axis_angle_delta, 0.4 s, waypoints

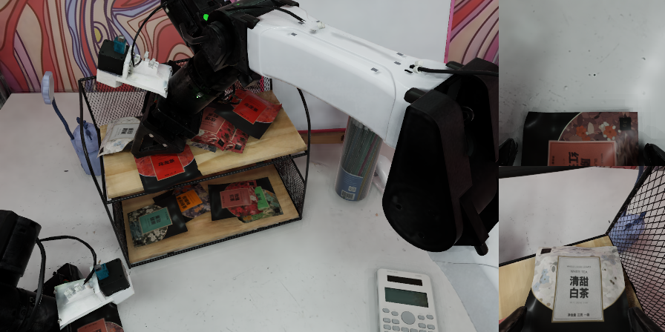R 389 146 188, 8 71 -69, 100 -3 8, 73. L 165 207 17, 20 -44 -87, -91 -41 0, 94. Camera -65 -5 572, 70 1 -71, -1 -100 -2

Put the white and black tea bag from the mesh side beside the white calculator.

right position: -0.5 -1.3 4.7; rotation: 0.57 -0.19 -0.80 1.7; gripper: 6.7
left gripper: 9.4
